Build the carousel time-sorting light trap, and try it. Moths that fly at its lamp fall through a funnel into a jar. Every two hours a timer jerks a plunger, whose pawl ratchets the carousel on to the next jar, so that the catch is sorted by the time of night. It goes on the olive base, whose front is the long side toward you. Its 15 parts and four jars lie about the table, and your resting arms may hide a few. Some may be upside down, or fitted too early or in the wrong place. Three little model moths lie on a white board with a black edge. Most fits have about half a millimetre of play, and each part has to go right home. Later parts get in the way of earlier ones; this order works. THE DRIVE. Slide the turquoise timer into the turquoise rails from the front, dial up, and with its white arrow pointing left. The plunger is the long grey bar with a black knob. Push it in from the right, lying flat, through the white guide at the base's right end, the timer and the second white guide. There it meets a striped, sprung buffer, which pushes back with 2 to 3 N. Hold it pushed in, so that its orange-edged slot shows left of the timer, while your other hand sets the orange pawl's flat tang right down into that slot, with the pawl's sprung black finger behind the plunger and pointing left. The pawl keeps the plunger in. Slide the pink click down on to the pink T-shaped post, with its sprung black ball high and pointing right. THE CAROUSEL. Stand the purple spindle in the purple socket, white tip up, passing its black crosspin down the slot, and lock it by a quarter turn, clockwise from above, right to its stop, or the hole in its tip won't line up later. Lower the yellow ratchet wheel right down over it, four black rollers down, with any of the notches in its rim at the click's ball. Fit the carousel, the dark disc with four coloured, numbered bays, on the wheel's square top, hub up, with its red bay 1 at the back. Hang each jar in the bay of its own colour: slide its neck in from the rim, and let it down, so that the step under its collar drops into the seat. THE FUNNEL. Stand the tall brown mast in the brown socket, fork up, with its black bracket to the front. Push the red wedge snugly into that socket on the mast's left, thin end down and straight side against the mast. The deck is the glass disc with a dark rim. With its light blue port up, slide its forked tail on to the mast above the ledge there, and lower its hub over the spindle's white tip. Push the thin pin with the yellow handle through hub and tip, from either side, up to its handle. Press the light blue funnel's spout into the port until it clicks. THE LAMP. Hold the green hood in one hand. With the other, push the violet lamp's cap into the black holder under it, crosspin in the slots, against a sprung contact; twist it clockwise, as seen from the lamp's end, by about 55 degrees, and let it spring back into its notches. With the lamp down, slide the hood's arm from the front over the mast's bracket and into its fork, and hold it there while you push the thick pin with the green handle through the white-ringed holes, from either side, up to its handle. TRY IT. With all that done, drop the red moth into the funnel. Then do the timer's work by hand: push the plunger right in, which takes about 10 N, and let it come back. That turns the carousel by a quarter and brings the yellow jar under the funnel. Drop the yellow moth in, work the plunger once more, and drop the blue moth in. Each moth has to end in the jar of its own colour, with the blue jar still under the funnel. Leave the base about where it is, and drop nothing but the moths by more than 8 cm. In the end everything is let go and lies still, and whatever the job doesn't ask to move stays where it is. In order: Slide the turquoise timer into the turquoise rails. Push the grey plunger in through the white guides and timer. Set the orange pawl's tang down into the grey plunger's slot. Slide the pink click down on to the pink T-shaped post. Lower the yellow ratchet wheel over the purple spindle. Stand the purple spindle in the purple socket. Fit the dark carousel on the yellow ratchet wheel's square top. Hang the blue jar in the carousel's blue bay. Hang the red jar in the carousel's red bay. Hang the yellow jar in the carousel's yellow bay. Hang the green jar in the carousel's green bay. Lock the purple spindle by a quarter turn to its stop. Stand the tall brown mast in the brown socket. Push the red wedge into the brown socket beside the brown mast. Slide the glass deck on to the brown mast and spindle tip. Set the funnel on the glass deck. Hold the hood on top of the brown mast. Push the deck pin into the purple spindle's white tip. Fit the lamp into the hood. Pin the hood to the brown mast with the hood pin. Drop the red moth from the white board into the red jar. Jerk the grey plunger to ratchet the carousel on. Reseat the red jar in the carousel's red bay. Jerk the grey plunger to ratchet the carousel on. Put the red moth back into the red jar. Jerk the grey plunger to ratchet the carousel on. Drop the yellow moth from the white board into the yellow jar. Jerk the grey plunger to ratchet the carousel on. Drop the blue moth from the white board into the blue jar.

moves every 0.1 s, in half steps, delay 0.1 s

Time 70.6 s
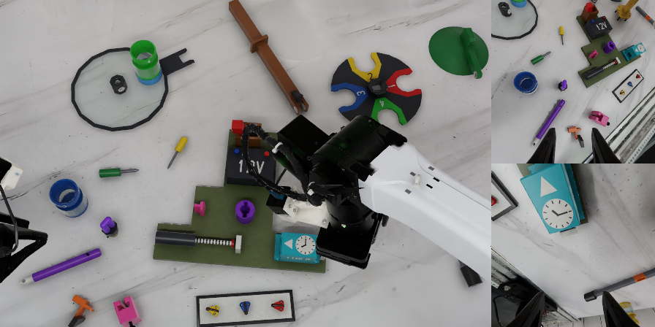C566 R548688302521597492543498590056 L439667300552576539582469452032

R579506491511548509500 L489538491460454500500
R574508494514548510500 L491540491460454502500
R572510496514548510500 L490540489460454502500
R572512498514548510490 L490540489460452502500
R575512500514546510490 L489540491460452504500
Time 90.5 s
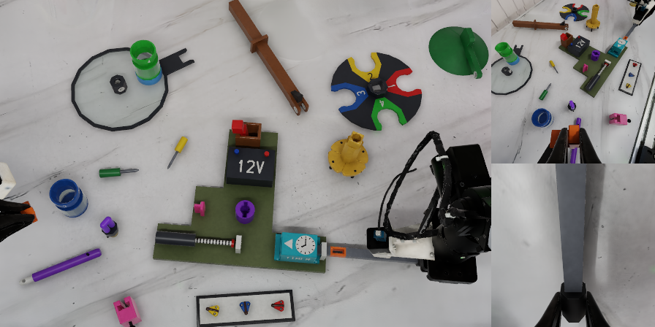C566 R578708301500600501509499600022 L439659303568561542553499415009

R484500502
R484500504
R484500504
R484500502
R484500504
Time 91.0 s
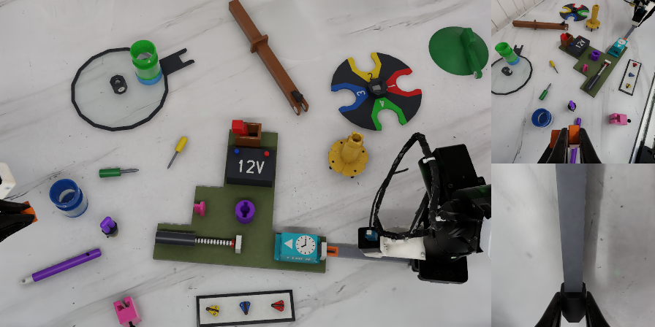C566 R574708301500600501510499600022 L439659303568561542553499415009

R484500502
R482500504
R484500504
R484500504
R484500502
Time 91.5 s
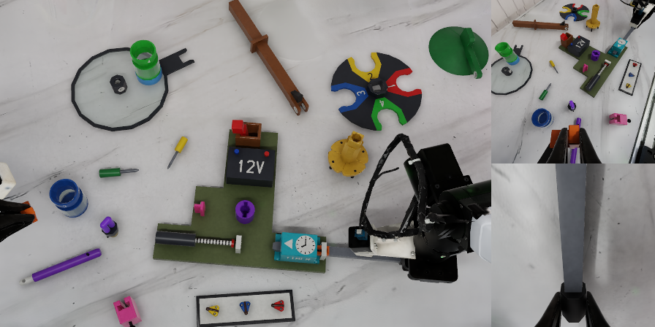C566 R571708301500600501510499600022 L439659303568561542553499415009

R484500502
R484500502
R484500504
R484500504
R482500503
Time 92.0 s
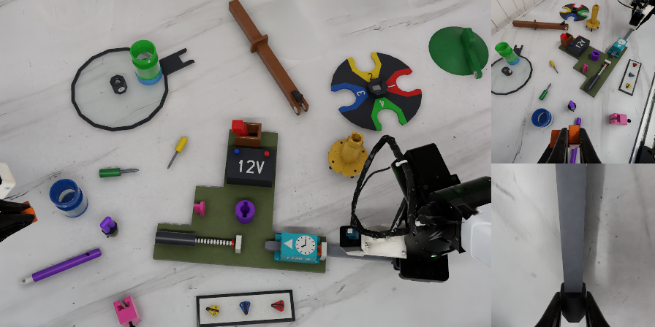C566 R568708302500600501510499600022 L439659303568561542553499415009

R482500503
R484500502
R484500502
R482500503
R482502503
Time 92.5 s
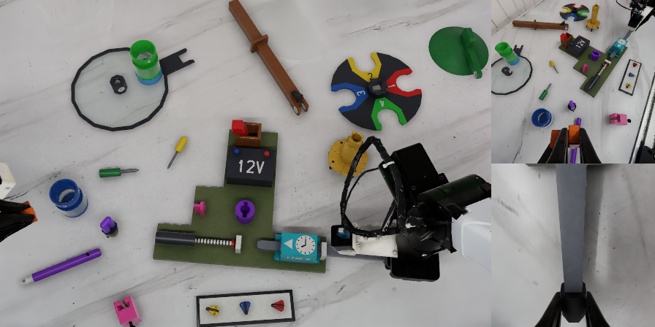C566 R565708302500600501510499600022 L439659303568561542553499415009

R482502503
R480502503
R482502503
R482502503
R480502503
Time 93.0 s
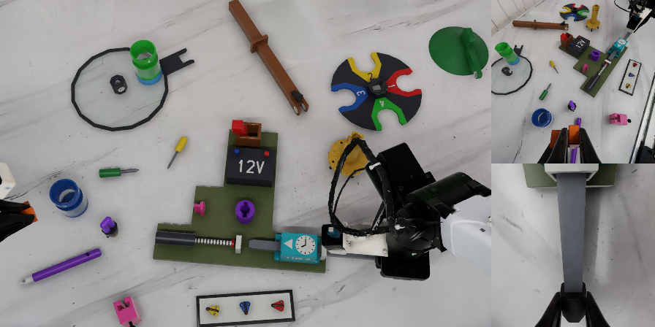C566 R562708302501600501510499600022 L439659303568561542553499415009

R480502503
R480502503
R480502503
R480502503
R480502503
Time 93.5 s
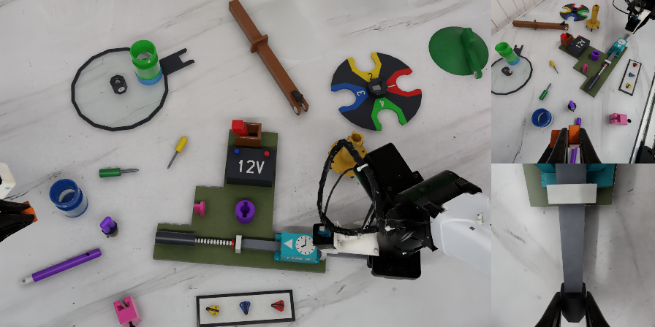C566 R558708302501600501509499600022 L439659303568561542553499415009

R480502503
R480502503
R478502503
R478502503
R478504503
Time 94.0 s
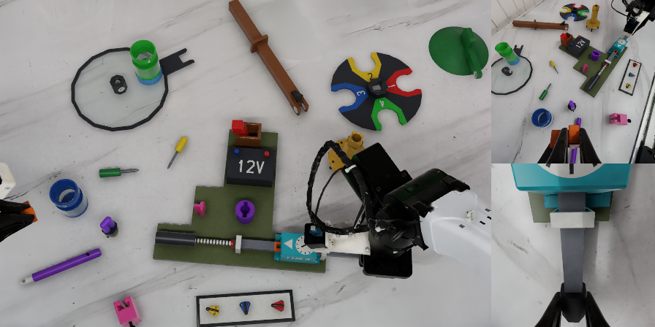C566 R556708303501600501509499600022 L439659303568561542553499415009

R476504503
R472504504
R472502504
R472504504
R470504504
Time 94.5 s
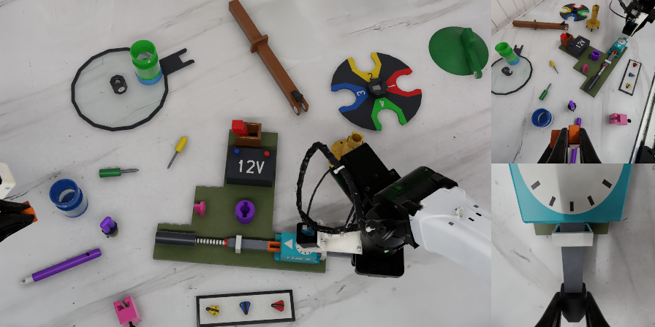C566 R553708303502600501509499600022 L439659303568561542553499415009

R470504504
R474504504
R500500500500500500490
R500500500
hold
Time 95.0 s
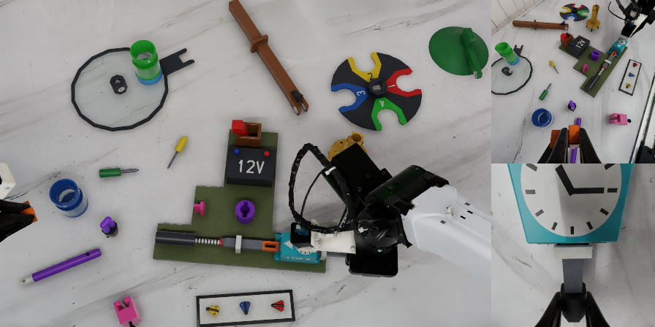C566 R552708303503600501509499600022 L439659303568561542553499415009

hold
R494502501498498502508
R488502502497498505500
R484502502
R478502501
R476502501
R476502503
R476502503497498505500
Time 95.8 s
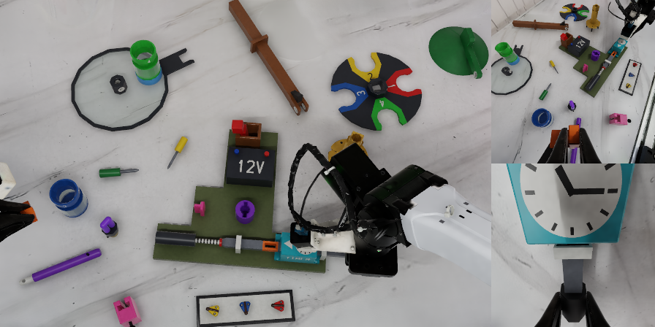C566 R552708303504600501509499600022 L439659303568561542553499415009

R476502503497498506500
R476502503497498506500
R476502503499498506500
R476502503499498506500
R478502503499498506500
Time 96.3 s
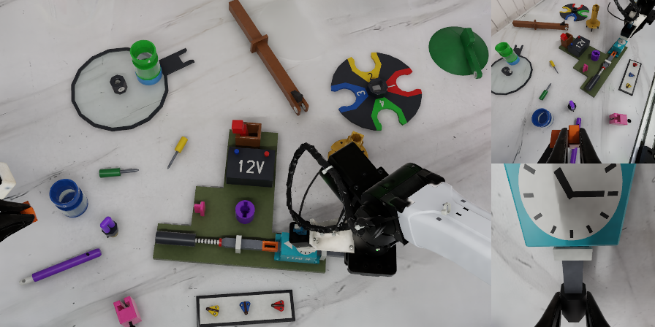C566 R551708303504600500509500600022 L439659303568561542553499415009

R478502503499498508500
R478502503499498508500
R484502502499498504500
R492502501498498502500
R494502501
R496502501500500500500
R496504501500500498500
R490504501
R484502502
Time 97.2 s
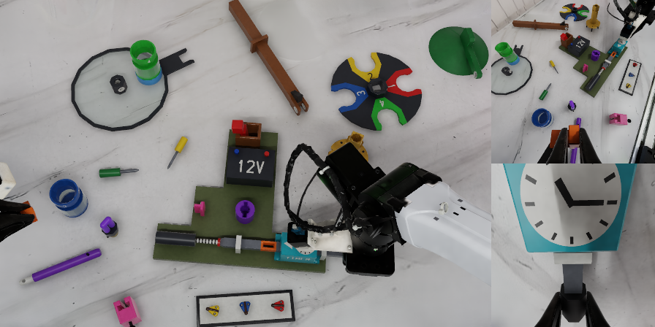C566 R551708303505600500509499600022 L439659303568561542553499415009

R484502502
R484502502
R484504502
R484502502
R484502502
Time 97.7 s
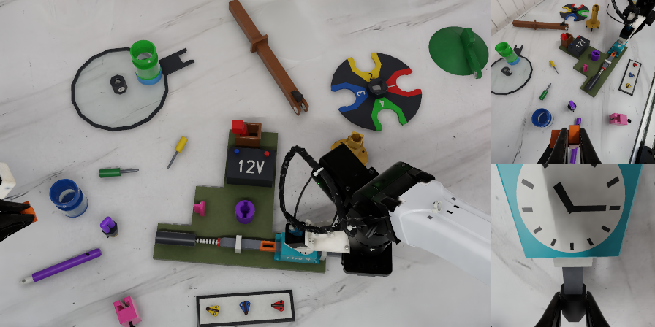C566 R551708303508600500509499600022 L439659303568561542553499415009

R484502502
R484502502
R484502502
R484502502
R484502502 L527510502502506498492
R484502502 L555520502503514495492
R484502502 L575526504503518492492
R484502502 L576522511505516491492
R484502502 L575518520505512489492
R484502502 L576518524506512487492
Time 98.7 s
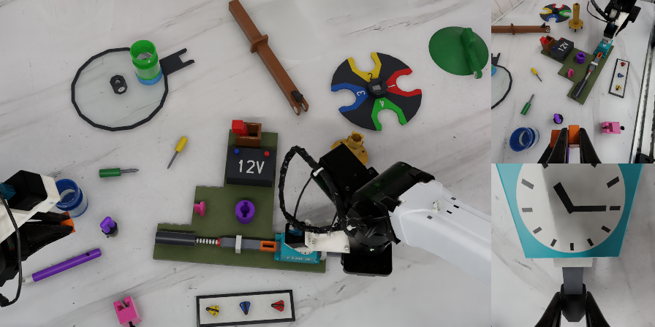C566 R551708303508600500509499600022 L453666301574560531540498408009

R484502502 L576516526506510487492
R484502502 L577516528506510485492
R484502502 L577512530508510485492
R484502502 L577512532510510486492
R484502502 L579510531510512486492
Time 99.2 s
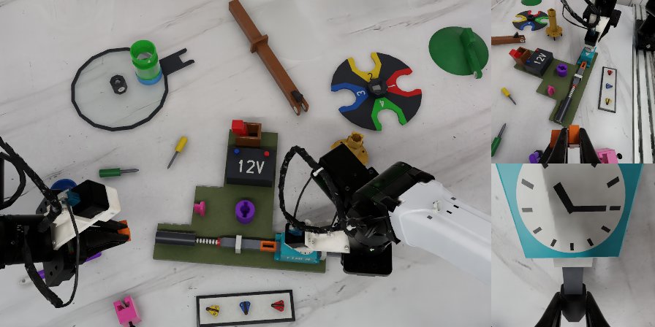C566 R551708303508600500509499600022 L469673301581555519527494404009

R484502502 L579510533510512488492
R484502502 L580514535510510488492
R484502502 L580516535510510488492
R484502502 L580516537512510488492
R484502502 L582512539514510488492
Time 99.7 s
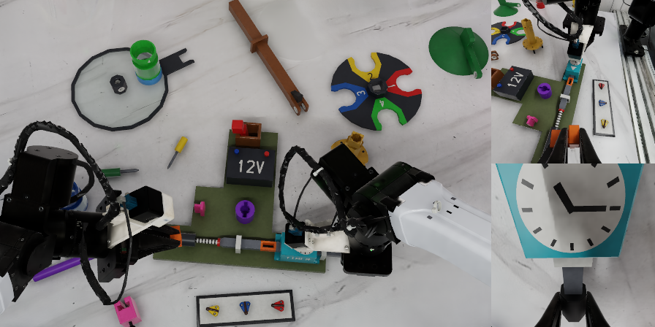C566 R551708303508600500509499600022 L485679301586550507513492401009

R484502502 L584512537516512488492
R484502502 L586510534516512486492
R484502502 L586512534516512486492
R484502502 L587510532516512486492
R484502502 L587508532516514486492
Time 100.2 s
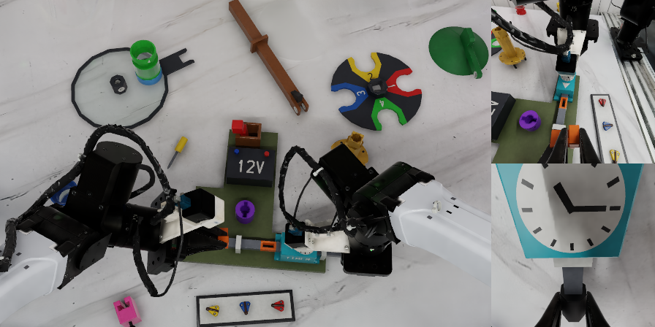C566 R551708303508600500509499600022 L500687302588547496500491400009

R484502502 L584500535518512483492
R484502502 L568486539520508483492
R484502502 L554488537520504483492
R484502502 L543494532516504486492
R484504502 L536504527514502488492
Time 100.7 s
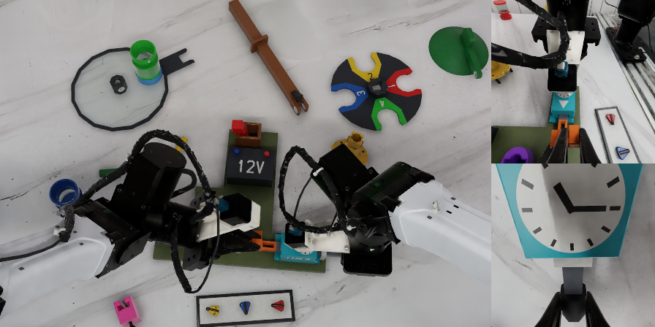C566 R551708303508600500509499600022 L510692304589544491493494400009

R484502502 L530498524513502490492
R484502502 L523494521513502490492
R484502502 L519494520511500490492
R484502502 L517500518511500490492
R484502502 L514504516509500493492
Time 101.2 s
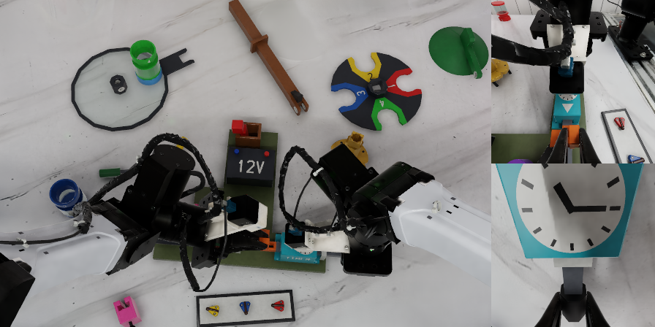C566 R551708303508600500509499600022 L513695305590542491492496400009

R484502502 L512506512507500493492
R484502502 L509510509507500495492
R484502502 L509508509505500495492
R484502502 L507504507505500495492
R484502502 L509498507505500495492
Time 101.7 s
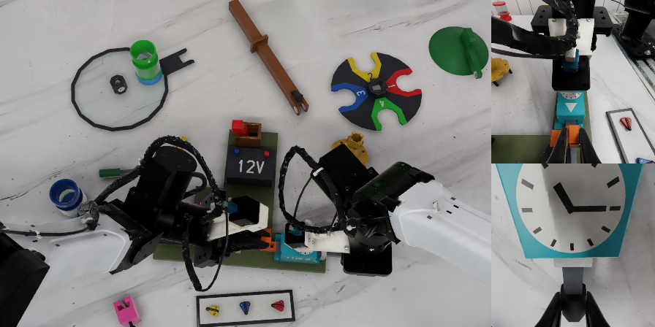C566 R551708303508600500509499600022 L513698306590542491492497400009

R484502502 L507496507505500495492
R484502502 L507496507505500495492
R484502502 L507498507505500495492
R484502502 L507498505
R484502502 L504500501
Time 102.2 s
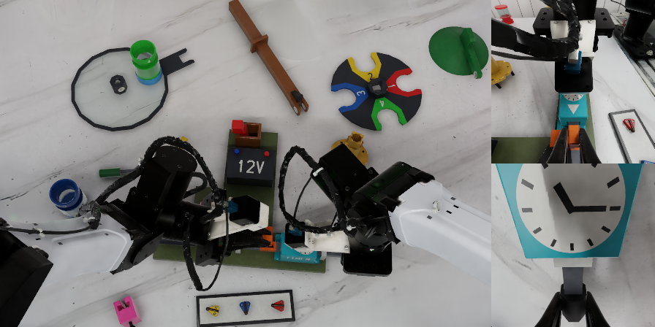C566 R551708303508600500509499600022 L514697307591541492492499400009

R484502502
R484502502
R484502502
R484502502
R484502502
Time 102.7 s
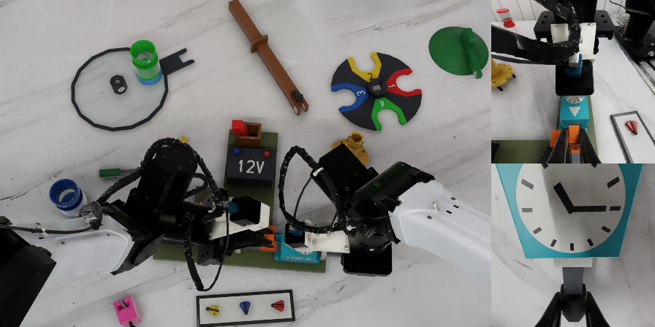C566 R551708303508600500509499600022 L514697307591540492492500400009

R484502502 L495502497
R484502502 L493504495496502501492
R484502502 L494502497
R484502502 L496500499
R484502502 L497500496
R484502502 L497500496
R484502502 L496500499
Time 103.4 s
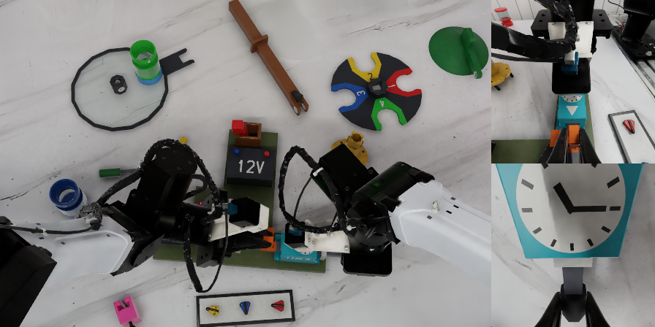C566 R551708303508600500509499600022 L514697306591540491491499400009

R484502502 L496500499
R484502502
R484502502
R484502502
R484502502 L499498504
R484502502 L501498504
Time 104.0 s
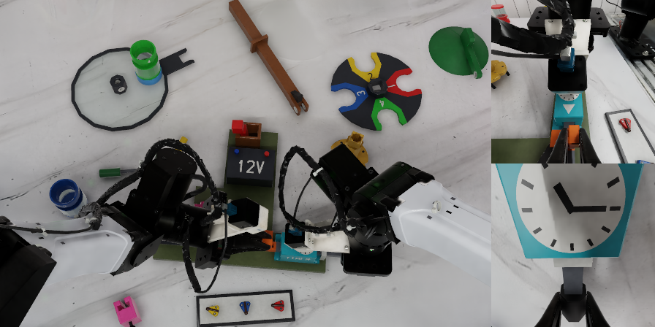C566 R551708303508600500509499600022 L513698305591540490490497401009

R484502502 L501496504
R484502502 L501496504
R484502502 L503496504
R484502502 L502496502
R484502502 L502496502
R484502502 L502496502
R484502502 L502496502
R484502502 L502496502
R484502502 L502496502
R484502502
R484502502
R484502502
R484502502 L500500500
R484502502
R484502502 L500502500
R484502502
R484502502 L500502502502500498492
R484502502499498506500 L500504502
R484502502 L500504502
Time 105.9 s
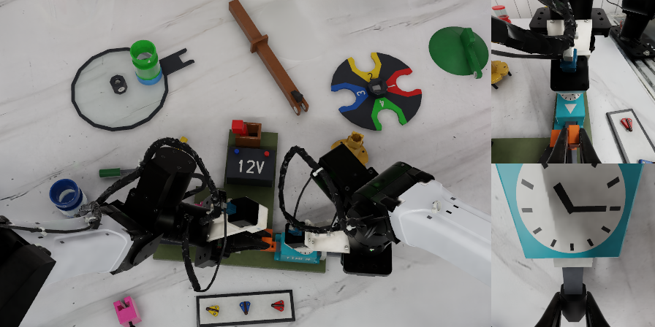C566 R551708303508600500509499600022 L514697306591540491490499400009

R484502502 L498508500
R484502502 L498510498
R484502502 L498510498
R484502502 L496510499
R484502502 L495510497
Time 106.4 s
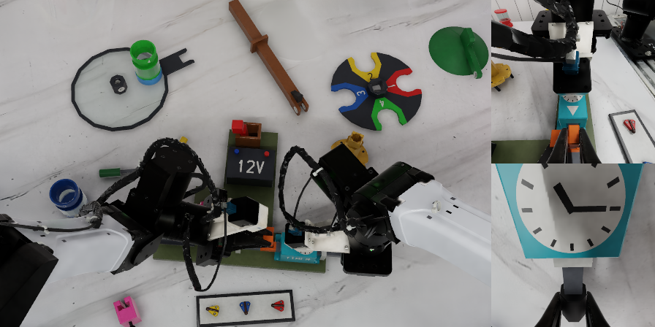C566 R551708303508600500509499600022 L514697306592539491490500400009

R484502502 L495510497
R484502502 L496508499500498500492
R484502502499498506500 L496508499
R484502502 L496508499
R484502502499500506500 L498508500
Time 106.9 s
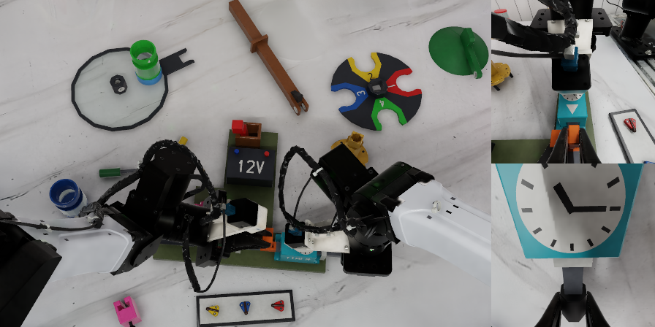C566 R551708303508600500509499600022 L514698306592538491490500400009

R484502502 L498508500
R484502502499498506500 L498506500
R484502502 L498506500
R484502502499500506500 L498510500
R484502502499500506500 L498518500
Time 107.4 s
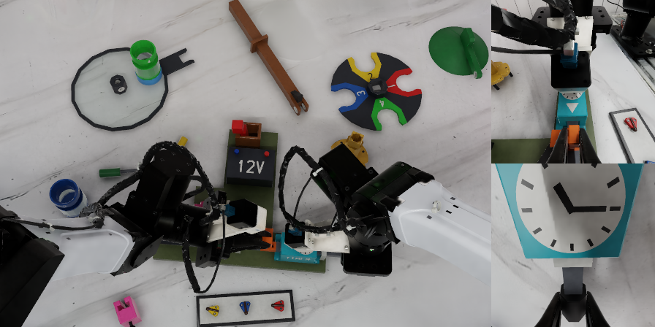C566 R551708303508600500509499600022 L514699306592538491490500400009

R484502502499498506500 L498516500
R484502502499498506500 L496520501
R484502502 L496524501
R484502502499500506500 L496526503499496504492
R484502502499500506500 L494522503499496506492
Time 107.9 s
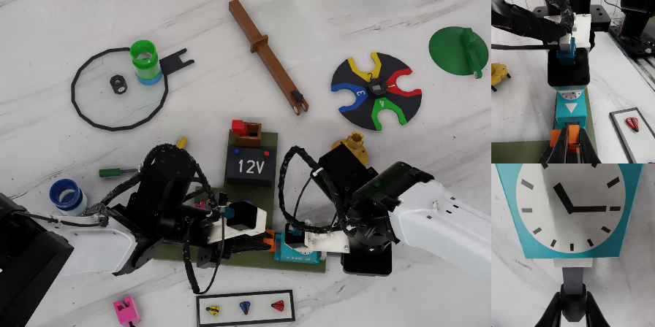C566 R551708303508600500509499600022 L514701306592537490489501401009

R484502502499500506500 L494516503499496506492
R486502502499498506500 L494512503499496506492
R486502502 L494512503499496506492
R486502502 L494512503499496506492
R486502502501500506500 L494512503499496504492
R488502500 L496510503499496504492
R488502500 L496510503
R490502499 L496508503
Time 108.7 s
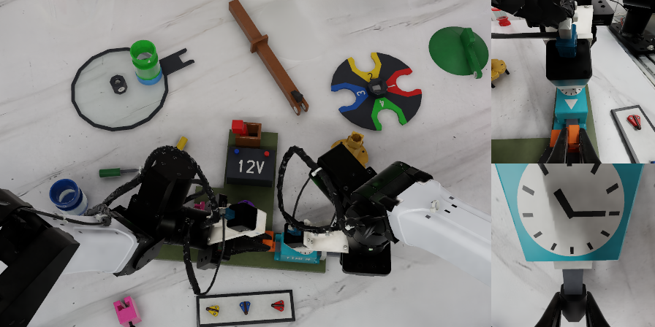C566 R551708303508600500509499600022 L514702306592538490490500401009

R490502499 L496506501
R490502499 L498506500
R490502499 L498504500
R490502499 L498504500
R490502499 L498504500
R490502499 L498504500
R492502499 L498504500
R492502499 L498504500
R492502499 L498504500
R490502499 L498504500
R492502499 L498504500
R490502499
R492502499
R492502499
R492502499
R492502499
R492502499 L500500500
R492502499
R492502499
R492502499
R492502499 L500500500500500500522
R492502499 L500500500500500500522
R492502499 L502498500500500498517
R492502499 L505492495
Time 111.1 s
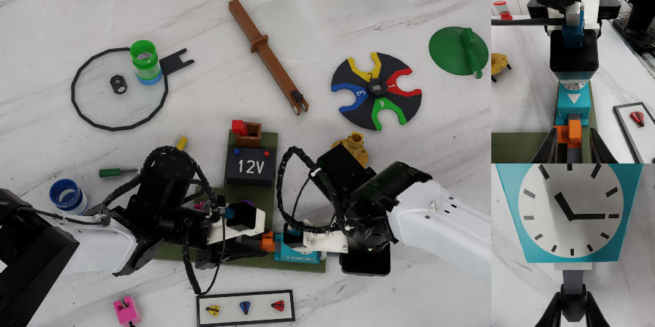C566 R550708303508600500509499600022 L513703307592539492492500400029

R492502499 L505492495
R492502499 L505492495
R492502499 L505492495
R492502499 L505494495
R492502499 L506494497
R492502499 L506494497
R492502499 L503494495
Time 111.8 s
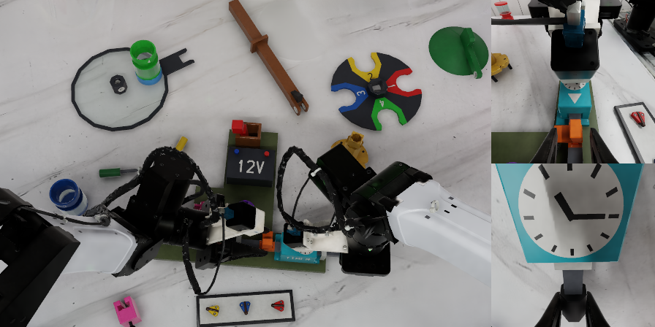C566 R550708303508600500509499600022 L513703307592539493492500400029

R492502499 L503494495
R492502499 L504494497
R492502499 L504494497
R492502499 L502494498
R492502499 L502494498
R492502499 L502494498
R492502499 L502494498
R492502499 L502494500
R492502499 L502496500
R492502499 L502496500
R492502499 L502496500
R492502499 L502496502
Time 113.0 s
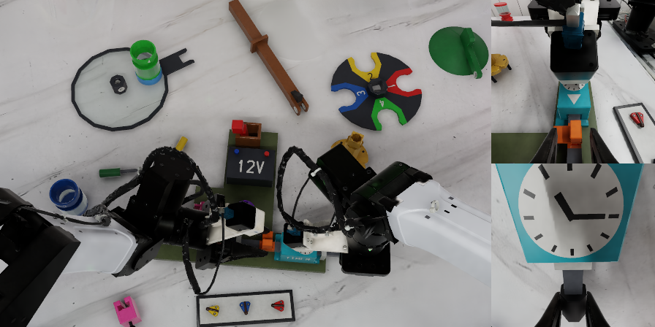C566 R550708303508600500509499600022 L513703306592538492491499400029

R492502499 L502496502
R492502499
R492502499
R492502499
R492502499
R492502499
R492502499
R492502499
R492502499 L490480501
R492502499 L480464503502502500500
R492502499 L474450502
R492502499 L470446502
R492502499 L472458504
R492502499 L480478501
R492502499 L486490500
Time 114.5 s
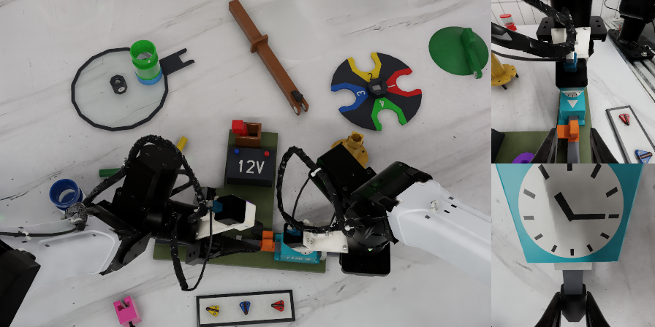C566 R550708303508600500509499600022 L510695306592537491491500400029

R498502498 L492496501
R506502499 L493492505
R512502498498500502500 L495490507
R518502497 L495488507
R518502497 L497488506
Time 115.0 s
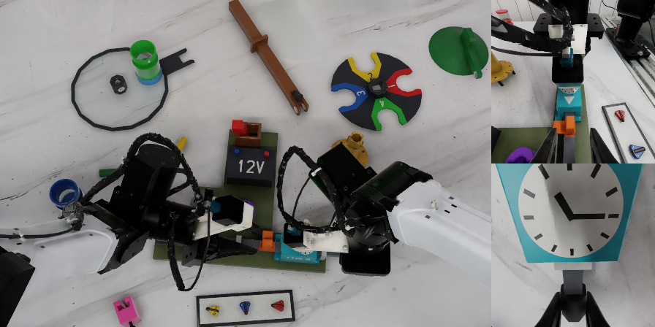C566 R550708303507600500509500600022 L509695306592539490490499401029

R524502497 L499492506
R530500496502500498500 L498496502
R530500496
R528500498501500496516
R528500498501500496516
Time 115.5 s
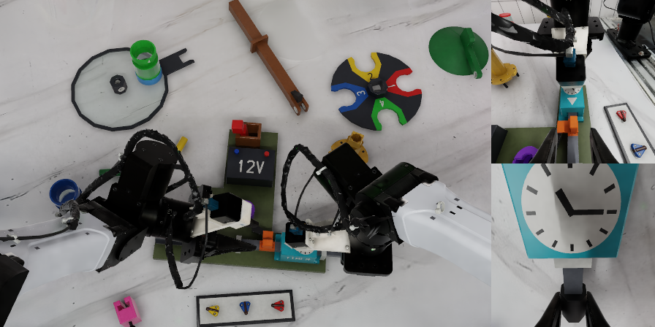C566 R550708303504600500509500600027 L508694306592538491490500400029

R530500500501500494510
R535498503505500491500
R535498503505500489500
R531498504507500489500
R523496505505500489500
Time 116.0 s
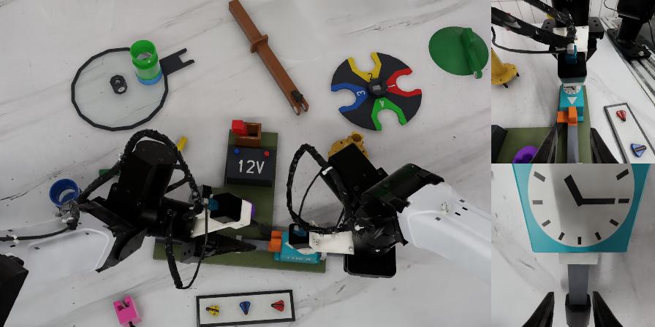C566 R552708303504600499509500600037 L508694306592538491490500400029

R516498502503500492500
R510500501
R506500497
R504500497
hold
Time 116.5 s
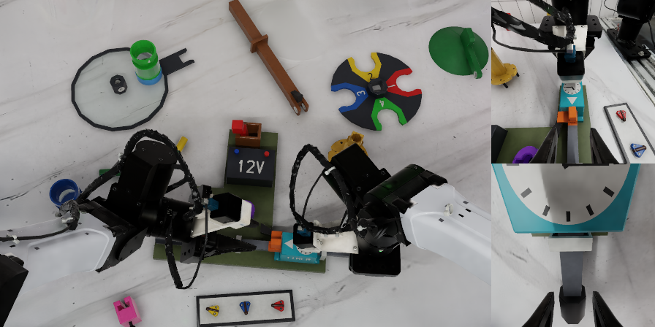C566 R554708303507600501509498600037 L508694306592538491490500401029

hold
hold
hold
hold
R498472498 L484500490508510511520
R498444498500500502500 L469500480515520520520
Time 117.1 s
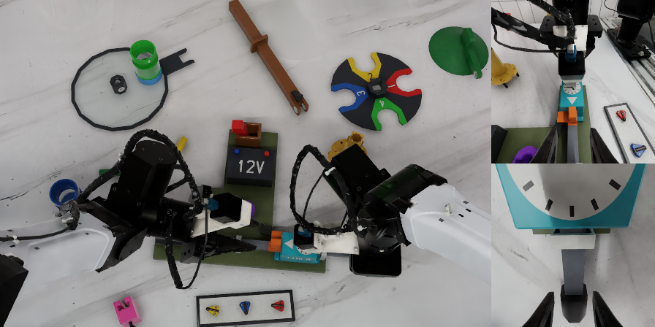C566 R554708303508600500509499600037 L508694306592539490489501401038

R504418501504506514500 L456498472520526529511
R509404505508510525500 L447502465521532533500
R520414499509514535500 L439516454520532540500
R523426495508514541500 L434526451518532544500
R520434495508512545500 L432526447517534546500
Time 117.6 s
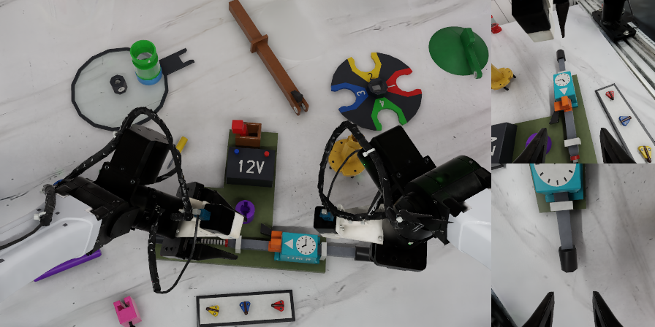C566 R559692304494600508519494598037 L501690303583554484472514405049

R517440494509510547500 L431522451519534546500
R511442492509508549500 L429518453519534546500
R509442493509508551500 L427518452519534548500
R507440495511506551500 L427516454519534548500
R506436497513506553500 L429514453519534546500
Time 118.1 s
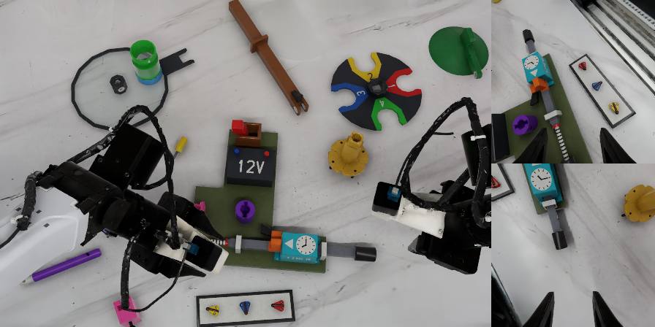C566 R567681303470594518536493593037 L490690298565573480451520415049

R504430501516504554500 L429512452519536546500
R505420505520504554500 L429510452519536548500
R503416508522504555500 L429508453519536548500
R503414506524504555500 L427506456519536548500
R503416506524504555500 L425506456519534548500
